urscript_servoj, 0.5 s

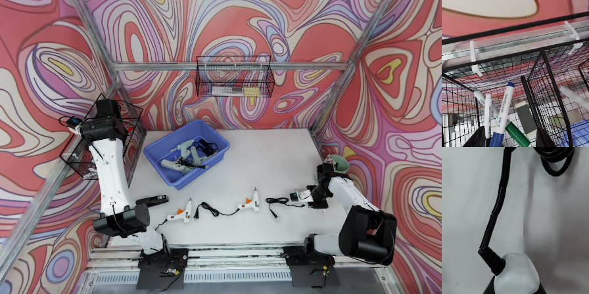R joints -15 78 47 -57 -1 -104, 205 -357 56, 3 0 -100, 100 -2 3, 24. L joints 16 95 126 -87 -39 -44, 290 498 383, 22 72 -65, 96 -29 0, 47. Camera -120 65 886, 63 -1 -77, -2 -100 0
servoj([-0.2642, 1.3671, 0.8127, -0.9953, -0.0102, -1.8208]) # right
rq_move(188) # right
servoj([0.2856, 1.6549, 2.1904, -1.5225, -0.6751, -0.7706]) # left
rq_move(127) # left

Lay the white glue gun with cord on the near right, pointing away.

servoj([-0.2804, 1.4481, 0.6996, -0.8308, -0.0024, -1.9246]) # right
rq_move(255) # right
servoj([0.3486, 1.8391, 2.3374, -1.6249, -0.8173, -0.9796]) # left
rq_move(129) # left
